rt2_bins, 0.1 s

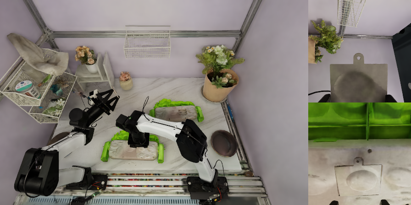R 165 39 89, -7 -2 -100, -2 -100 2, 42. L 336 161 309, 67 -69 27, -10 27 96, 53. Camera -139 -46 894, 59 2 -81, 2 -100 -1

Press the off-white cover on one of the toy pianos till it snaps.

0 128 128 128 128 128 128 133 128 128 128 128 128 128 149
